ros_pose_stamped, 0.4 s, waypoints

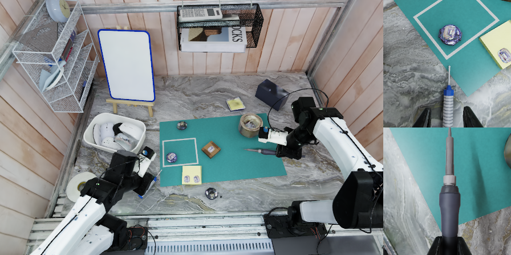R 228 -281 122, 9 22 -97, 93 -38 0, 15. L 192 197 88, 48 -34 -81, -60 -80 -2, 34. Camera -141 43 871, 56 -2 -83, -7 -100 -2
right_pose: {position: {x: 0.2278, y: -0.2809, z: 0.1221}, orientation: {x: -0.824, y: -0.555, z: -0.099, w: 0.065}}
right_gripper: {position: 0.0147}
left_pose: {position: {x: 0.1922, y: 0.1974, z: 0.0879}, orientation: {x: 0.902, y: -0.301, z: 0.297, w: 0.089}}
left_gripper: {position: 0.0335}

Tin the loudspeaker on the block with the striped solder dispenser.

right_pose: {position: {x: 0.2277, y: -0.2810, z: 0.1219}, orientation: {x: -0.824, y: -0.555, z: -0.098, w: 0.066}}
right_gripper: {position: 0.0002}
left_pose: {position: {x: 0.1672, y: 0.2191, z: 0.0558}, orientation: {x: 0.903, y: -0.313, z: 0.279, w: 0.096}}
left_gripper: {position: 0.0348}
